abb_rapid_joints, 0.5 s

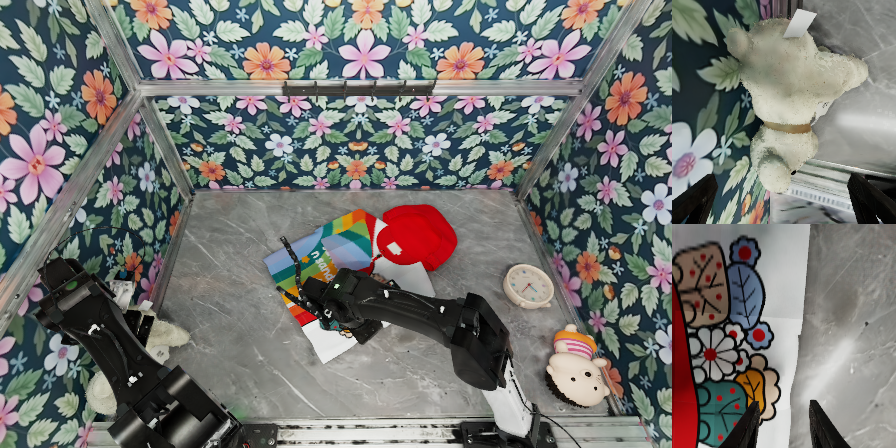R joints 61 123 104 -80 20 117, 235 0 81, 22 -30 -93, -81 -59 0, 38. L joints 49 77 75 -72 -7 50, 164 522 194, 8 29 -95, 2 -96 -29, 94. Camera -94 77 902, 61 -1 -79, -1 -100 0
T_ROB_R: MoveAbsJ [61.3,123.3,104.2,-79.8,19.7,116.5], vmax, fine, tool0;
T_ROB_R: g_MoveTo 37.9;
T_ROB_L: MoveAbsJ [48.8,76.8,74.9,-72.2,-6.5,49.7], vmax, fine, tool0;
T_ROB_L: g_MoveTo 94.0;

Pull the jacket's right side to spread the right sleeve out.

T_ROB_R: MoveAbsJ [61.5,123.5,104.2,-80.9,19.7,116.5], vmax, fine, tool0;
T_ROB_R: g_MoveTo 37.3;
T_ROB_L: MoveAbsJ [50.1,78.6,77.7,-76.5,-9.8,51.7], vmax, fine, tool0;
